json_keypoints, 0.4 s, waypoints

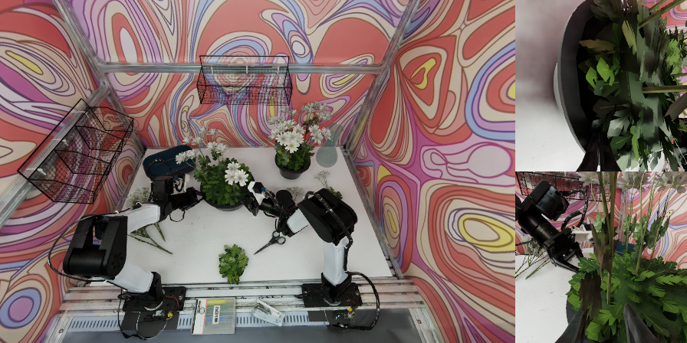R 335 12 141, 43 90 2, 90 -43 5, 31. L 364 175 90, 55 -64 -54, -5 -67 74, 4. Camera -145 -34 857, 64 -2 -77, -2 -100 1
{"right": {"points": [283.2, -96.1, 138.8, 311.6, 23.3, 140.0, 357.8, 1.3, 142.8]}, "left": {"points": [298.3, 252.1, 154.1, 363.4, 167.1, 98.6, 364.7, 183.2, 80.7]}}

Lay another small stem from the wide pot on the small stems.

{"right": {"points": [284.1, -94.0, 143.9, 312.5, 25.3, 148.1, 358.7, 3.1, 151.5]}, "left": {"points": [291.5, 253.5, 141.9, 352.9, 171.0, 79.0, 352.4, 186.9, 61.9]}}
